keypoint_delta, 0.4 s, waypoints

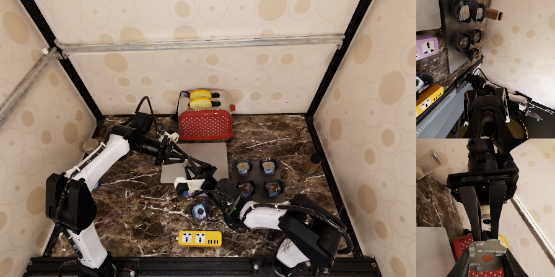R -90 665 403, -67 -11 73, 43 -86 27, 36. L -110 661 425, 93 34 -18, 37 -91 20, 15. Camera 903, -3 79 61, 100 3 0

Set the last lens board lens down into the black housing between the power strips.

R501500499506490505498507499 L486497506529430513471571483
